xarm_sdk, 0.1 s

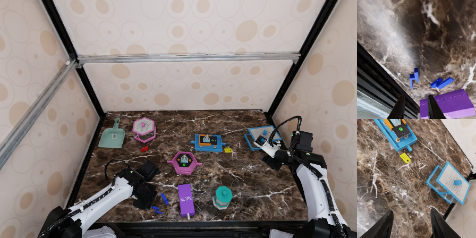R 329 -337 197, 60 23 -77, 70 -62 36, 51. L 151 170 69, -3 -19 -98, 94 -34 4, 28. Camera -109 38 907, 67 2 -74, 2 -100 -1
right.set_servo_cartesian([328.9, -336.6, 197.4, 155.0, -32.4, 62.2])
right.set_gripper_position(465)
left.set_servo_cartesian([150.6, 169.9, 68.6, 177.9, 11.0, 69.6])
left.set_gripper_position(257)

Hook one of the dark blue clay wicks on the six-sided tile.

right.set_servo_cartesian([328.9, -336.6, 197.2, 155.1, -32.4, 62.0])
right.set_gripper_position(469)
left.set_servo_cartesian([152.8, 168.9, 54.1, 179.4, 14.7, 70.9])
left.set_gripper_position(258)
